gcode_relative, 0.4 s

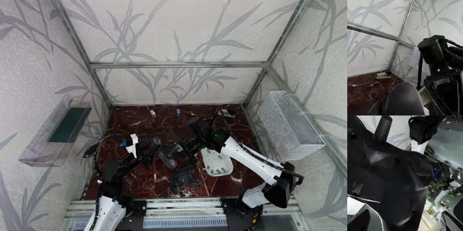R 135 60 317, -50 82 -27, -53 -54 -66, 83. L 209 138 346, 59 -79 18, -79 -51 34, 54. Camera -82 64 912, 62 -2 -79, -2 -100 0

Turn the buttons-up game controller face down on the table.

T1 G91 G1 X-6.8 Y9.4 Z-1.6 A0.1 B-0.2 C-0.2 S81.5
T2 G91 G1 X0.0 Y0.0 Z0.0 A0.0 B0.0 C0.0 S12.5
